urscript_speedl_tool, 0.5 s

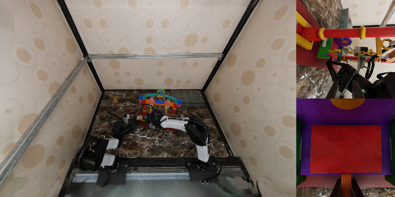R 70 847 431, 7 87 49, 99 1 -16, 12. L -64 764 401, 78 19 60, 20 -98 5, 18. Camera 897, 0 76 65, 100 0 0

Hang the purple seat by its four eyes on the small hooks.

speedl(in_tool([0.000, 0.000, -0.001, 0.00, 0.00, 0.00]), a=5) # right
rq_move(255) # right
speedl(in_tool([0.000, 0.000, 0.000, 0.00, 0.00, 0.00]), a=5) # left
rq_move(203) # left
